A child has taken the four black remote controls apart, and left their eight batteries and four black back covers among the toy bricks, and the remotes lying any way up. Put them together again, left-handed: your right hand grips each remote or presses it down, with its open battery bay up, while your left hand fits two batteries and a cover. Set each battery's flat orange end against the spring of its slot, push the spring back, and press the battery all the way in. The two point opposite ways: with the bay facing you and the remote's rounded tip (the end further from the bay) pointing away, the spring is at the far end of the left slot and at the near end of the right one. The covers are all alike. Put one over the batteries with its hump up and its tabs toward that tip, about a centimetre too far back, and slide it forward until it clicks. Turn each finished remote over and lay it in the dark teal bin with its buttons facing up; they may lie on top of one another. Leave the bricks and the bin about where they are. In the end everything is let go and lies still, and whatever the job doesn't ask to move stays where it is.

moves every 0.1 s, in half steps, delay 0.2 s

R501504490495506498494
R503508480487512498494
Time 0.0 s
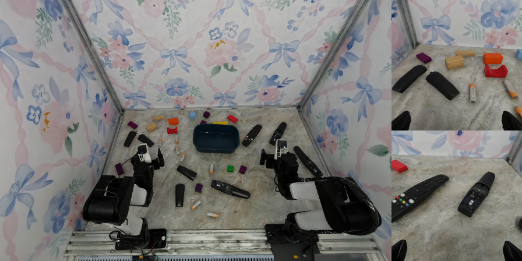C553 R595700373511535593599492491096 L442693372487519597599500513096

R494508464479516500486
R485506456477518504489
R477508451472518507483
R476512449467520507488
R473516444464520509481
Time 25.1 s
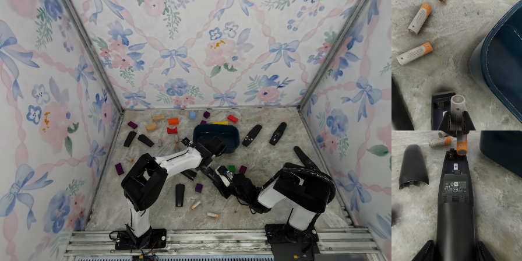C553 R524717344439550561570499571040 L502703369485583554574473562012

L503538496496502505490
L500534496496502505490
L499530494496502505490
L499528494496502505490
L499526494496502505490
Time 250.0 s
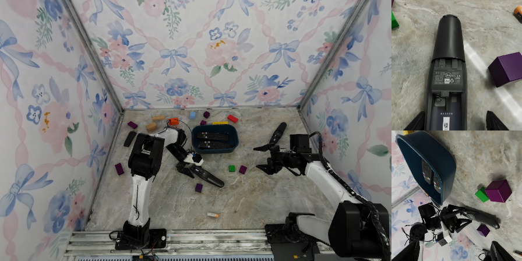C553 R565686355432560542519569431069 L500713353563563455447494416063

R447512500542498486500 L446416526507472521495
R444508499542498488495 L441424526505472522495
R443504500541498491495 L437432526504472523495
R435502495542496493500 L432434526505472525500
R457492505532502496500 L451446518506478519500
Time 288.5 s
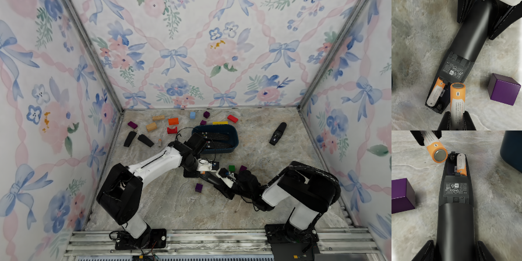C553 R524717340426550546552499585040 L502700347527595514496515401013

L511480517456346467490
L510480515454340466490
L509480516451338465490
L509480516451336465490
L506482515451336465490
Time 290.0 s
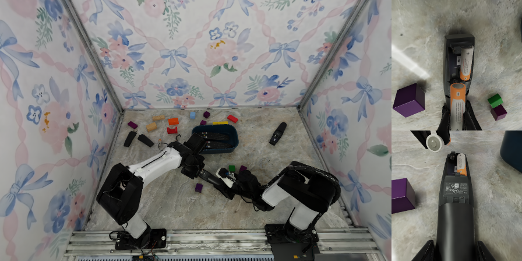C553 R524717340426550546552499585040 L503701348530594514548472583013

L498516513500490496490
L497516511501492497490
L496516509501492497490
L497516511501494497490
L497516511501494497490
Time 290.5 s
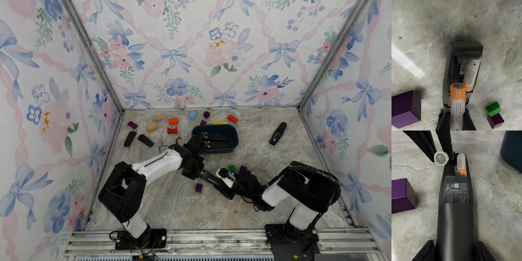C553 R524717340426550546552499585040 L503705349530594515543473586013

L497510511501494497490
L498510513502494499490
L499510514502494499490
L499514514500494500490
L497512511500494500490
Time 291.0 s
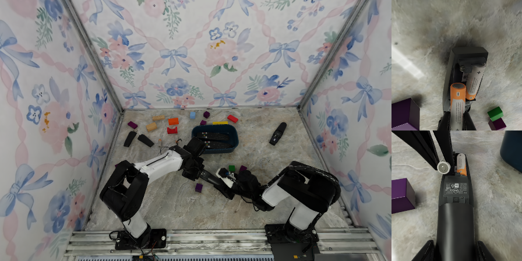C553 R524717340426550546552499585040 L503708350531594515543472586013

L496506509500494500490
L494502506500494500490
L494500506500494500490
L494500506500494500490
L494500506500494500490
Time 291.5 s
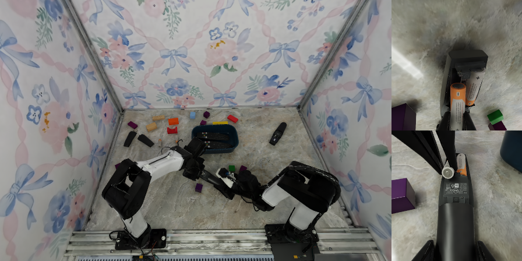C553 R524717340426550546552499585040 L504710350531594515543472586013

L494500506
L494500506
L495500503
hold
hold
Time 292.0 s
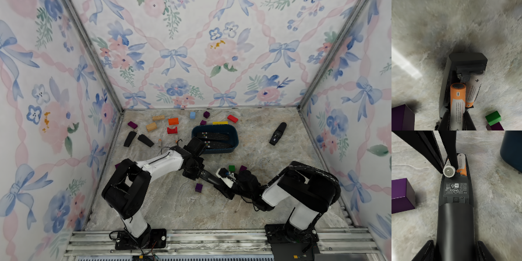C553 R524717340426550546552499585040 L503710351531594516541472587013

hold
L488506507506498510490
L476514514509496520490
L469514517513496523490
L467512518511496524490
L466510517515496526490
L460510522518494533490
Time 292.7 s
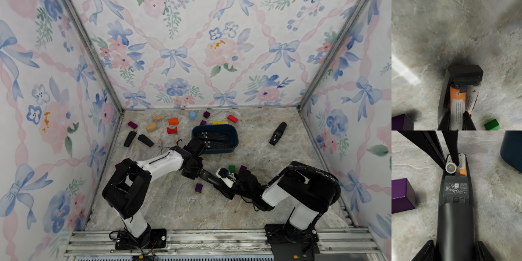C553 R524717340426550546552499585040 L501711353526595519540471587013

L462510521517494531490
L462510521520494537490
L463510520523492542490
L467512518521494538490
L472510516517494530490
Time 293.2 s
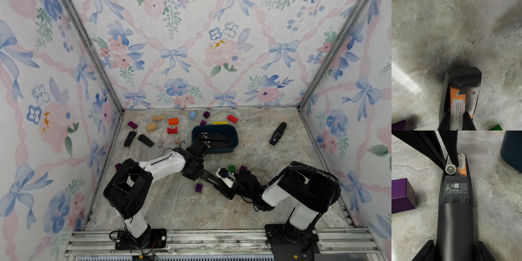C553 R524717340426550546552499585040 L501711353519595525544470585013

L476510514510494522490
L480510509506494519490
L483510507505496518490
L482510508504496516490
L482508508503496514490
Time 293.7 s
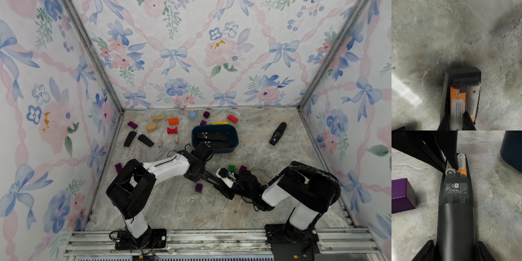C553 R524717340426550546552499585040 L501712352511595530546469583013

L482508508503496514490
L482508508503496514490
L482508508503498514490
L482508508503498514490
L482508508502498512490
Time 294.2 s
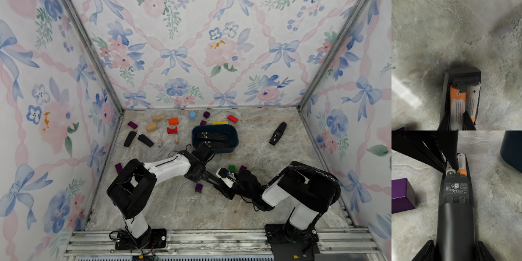C553 R524717340426550546552499585040 L501712352510595530546469583013

L482508508503496510490
L481508506503496510490
L483508507503496510490
L483508507503498510490
L483506507502496508490
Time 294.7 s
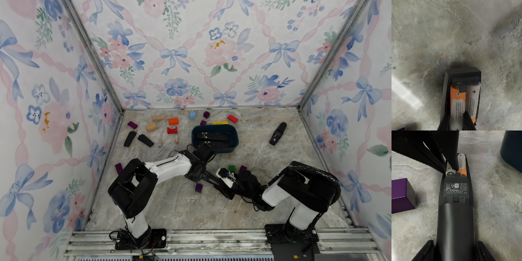C553 R524717340426550546552499585040 L501712352508595531547469583013

L483506507502496508490
L483506507502496508490
L491502500499498503514
L502498495497502499509
L500486488497502499509
L505474484495502496500
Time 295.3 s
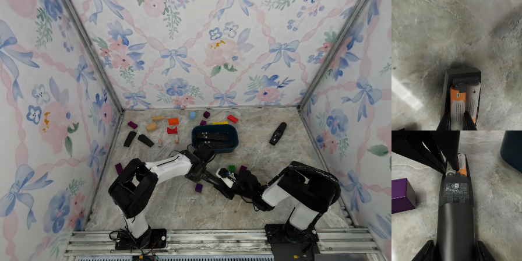C553 R524717340426550546552499585040 L501712353507595531547470583019

L510470481483506494500
L520468482472508490500
L522468486465510490500
L523478483459512493500
L517484477459516496500
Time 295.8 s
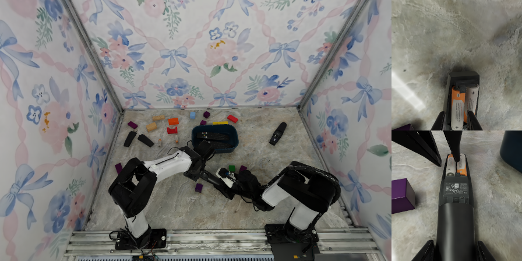C553 R524717340426549546552499585040 L499709354504596527547475585023

L517484477459516496500
L511486478470514496485
L510492481482510496485
L510492476487508493493
L516490480491508491500
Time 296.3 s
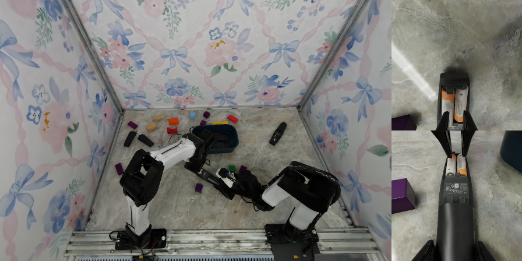C553 R524717340426549546552499585040 L499708356500599511550490586011

L518490483492508490500
L521490484491506489500
L521490484491506489500
L521490484491506489500
L520490487494506490500
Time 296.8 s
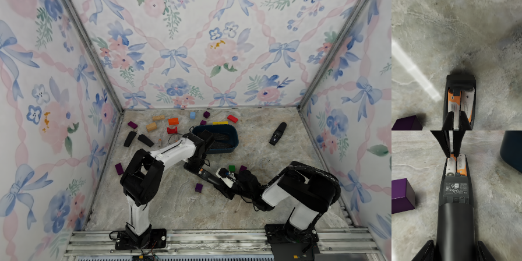C553 R524717340426549546552499585040 L498708355499600509551493586006

L517490490495504491500
L512492493499502494500
L508492498
L503494498
L501494502
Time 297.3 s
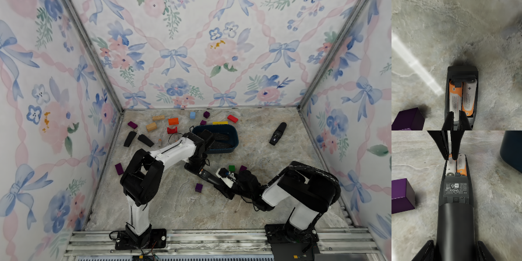C553 R524717340426550546552499585040 L500708354503600505552494585006

L501494502
L501496502
L501494502
L501494502
L501496502
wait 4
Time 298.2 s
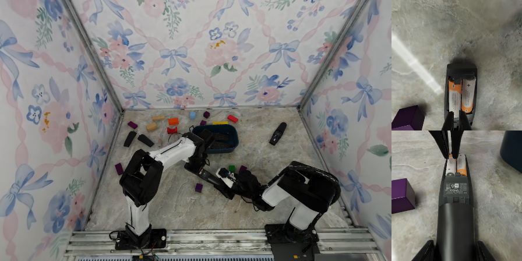C553 R524717340426550546552499585040 L500707353504600505552493585006

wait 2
L496510497498502501500
L495518496
L493524492
L494524494497502502500
L495522496
L496520497497502502500
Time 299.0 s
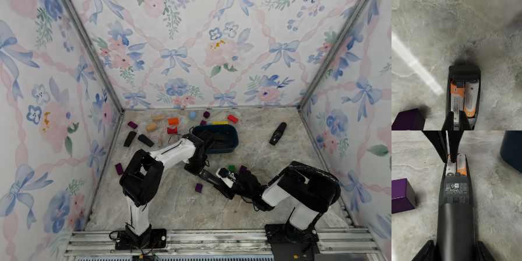C553 R524717340426550546552499585040 L500709353504600505552494585006

L494526494495502503500
L494528494494502506500
L494526494494502506500
L494524494493502504500
L494524494493502504500
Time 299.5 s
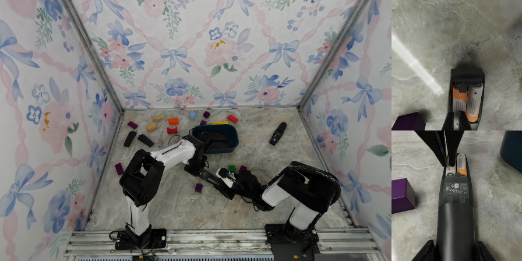C553 R524717340426550546552499585040 L500710353504600505552493585006

L494524494494502506500
L494524494494502506500
L494524494494502506500
L494524494493502504500
L494520494493500504500
L493516492493500504500
L495516491493500504500
L495516491493500504500
